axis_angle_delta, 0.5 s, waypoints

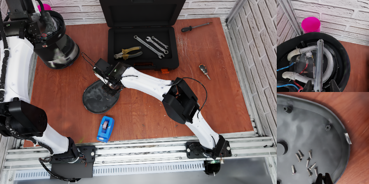R 309 131 49, 17 24 -95, 77 -63 -2, 4. L 500 375 301, 74 20 -64, 26 -97 0, 24. Camera -21 19 856, 35 -2 -94, -4 -100 1

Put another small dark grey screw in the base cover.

right position: 0.3 2.1 -2.4; rotation: 0.28 -0.64 0.72 2.7; gripper: 0.0
left position: 0.0 0.0 0.0; gripper: 2.4
